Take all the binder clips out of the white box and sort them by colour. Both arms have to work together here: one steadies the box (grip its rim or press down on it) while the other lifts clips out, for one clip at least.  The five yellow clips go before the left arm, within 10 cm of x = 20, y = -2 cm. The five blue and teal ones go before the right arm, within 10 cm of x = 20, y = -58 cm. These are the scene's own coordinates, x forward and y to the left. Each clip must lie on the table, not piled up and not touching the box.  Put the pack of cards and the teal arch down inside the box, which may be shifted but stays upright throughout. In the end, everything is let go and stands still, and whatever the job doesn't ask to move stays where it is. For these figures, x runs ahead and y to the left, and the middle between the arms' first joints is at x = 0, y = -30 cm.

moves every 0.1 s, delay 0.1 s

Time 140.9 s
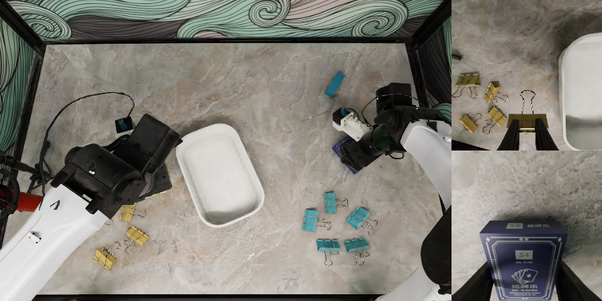C573 R578688302495600505582501557057 L454651278491597525595501530019

R500479501 L471504482506505500490
R500467499 L468502479506505500490
R500458497 L470502480507506499490
R500457496 L475503484506505499490
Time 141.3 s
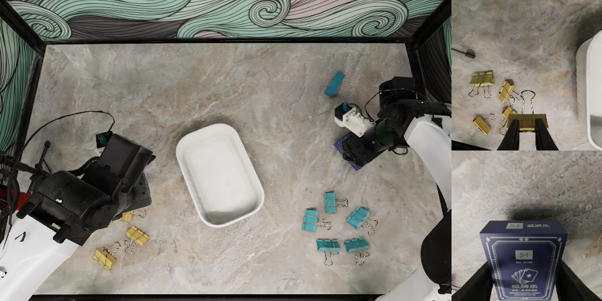C573 R579682304495600505582501557058 L443654271491596527596501527019

R500453495 L474505483505506500490
R499450492 L473506483505507499490
R500457492 L480506486504506499490
R500466492 L480505485505507499490
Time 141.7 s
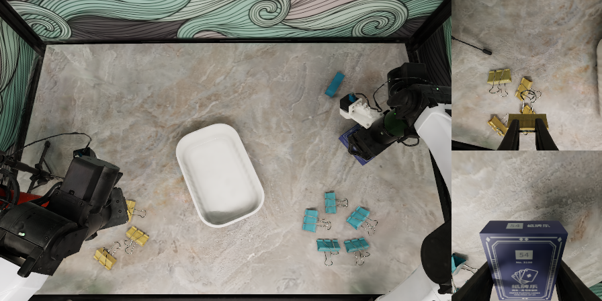C573 R579672305495600504582502557058 L433656264491595530597501525019

R499477491 L481505485506508500490
R500483492 L475510481505507500490
R500483496503500500490 L475510481506508500490
R500483497504500499490 L479513486506509500490
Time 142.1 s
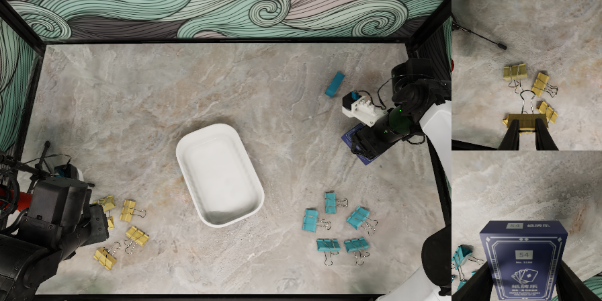C573 R578671303495600503582503557058 L424658258492594534598500522019

R500484498504500499490 L482516488506510500490
R500489498 L487519492506511500490
R500497498 L489520496506511500490
R500504499 L493521500507511500490
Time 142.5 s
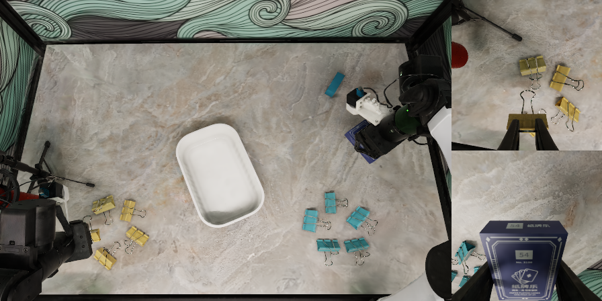C573 R579665303495600508582499557058 L417664252493593536599501517019

R500506499 L496521503508511500490
R500506499 L499520505508510500490
R499506499 L500517508508508500490
R499505499 L501510510507506500490
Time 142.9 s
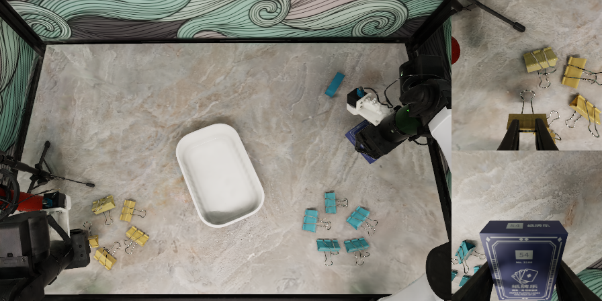C573 R579665303496600507582500557058 L415671250495592538599501511019

R500504501 L502509510507505499490
R500503501 L502509510506504499490
R500502501 L502510508505503499490
R500502501 L502507508505502499490
